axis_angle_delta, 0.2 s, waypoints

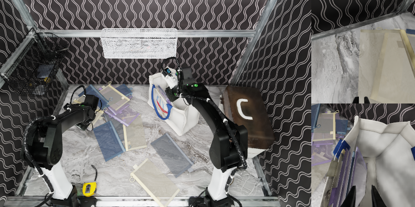R 484 -127 231, 64 36 -68, 58 -80 12, 25. L 399 348 68, 33 51 -79, 90 -44 9, 10. Camera -129 -55 885, 63 0 -78, 0 -100 0

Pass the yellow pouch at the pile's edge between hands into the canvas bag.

right position: -2.6 -0.8 3.6; rotation: 0.75 -0.60 0.27 5.4; gripper: 2.9
left position: -1.5 -2.8 3.3; rotation: 0.26 -0.60 -0.75 13.1; gripper: 0.0
